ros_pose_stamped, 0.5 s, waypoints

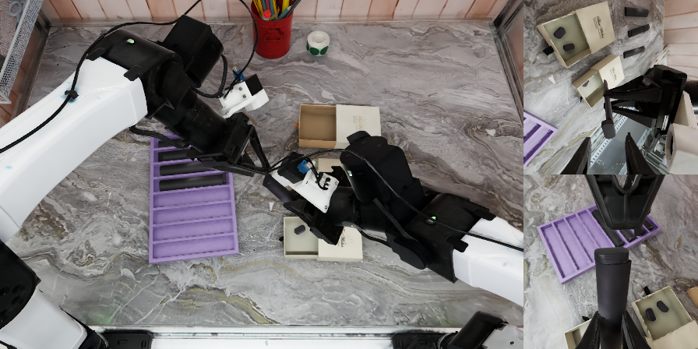R 232 -37 124, 32 68 -66, 91 -42 0, 20. L 264 24 186, -24 -66 -71, -29 -64 71, 32. Camera 29 8 693, 40 1 -92, 0 -100 -1
right_pose: {position: {x: 0.2322, y: -0.0370, z: 0.1242}, orientation: {x: -0.768, y: -0.489, z: -0.349, w: 0.220}}
right_gripper: {position: 0.0201}
left_pose: {position: {x: 0.2643, y: 0.0239, z: 0.1855}, orientation: {x: 0.905, y: -0.186, z: -0.056, w: 0.378}}
left_gripper: {position: 0.0324}

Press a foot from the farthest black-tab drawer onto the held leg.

right_pose: {position: {x: 0.2083, y: 0.0310, z: 0.1001}, orientation: {x: -0.760, y: -0.603, z: -0.189, w: 0.153}}
right_gripper: {position: 0.0000}
left_pose: {position: {x: 0.2803, y: 0.1365, z: 0.1590}, orientation: {x: 0.871, y: -0.431, z: 0.000, w: 0.236}}
left_gripper: {position: 0.0325}
